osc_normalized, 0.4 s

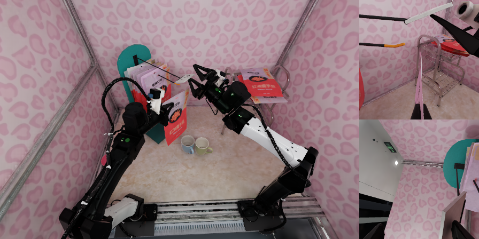R 375 25 546, 68 64 35, 26 24 -94, 69. L 324 117 430, 74 -67 -4, -67 -74 8, 3. Camera -145 95 870, 66 -2 -75, -3 -100 0

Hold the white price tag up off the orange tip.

[0.000, -0.001, 0.002, 0.000, -0.008, 0.006, -0.46, 0.164, -0.092, 0.026, -0.004, 0.005, 0.002, 0.97]
